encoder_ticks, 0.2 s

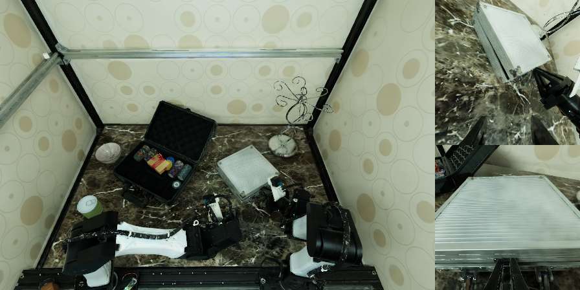R joints -10 89 10 51 -38 -18, 321 -262 61, 80 47 -37, 50 -87 -2, 9. L joints -81 103 61 -2 -42 -76, 196 -109 119, 76 -39 -52, -2 -81 58, 50. Camera -120 -54 892, 64 -1 -77, -1 -100 1
1932,3056,2166,2624,1614,1849,9,1126,3222,2738,2024,1571,1181,50

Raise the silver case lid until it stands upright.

1934,3047,2166,2625,1618,1850,7,1126,3222,2738,2024,1571,1181,50
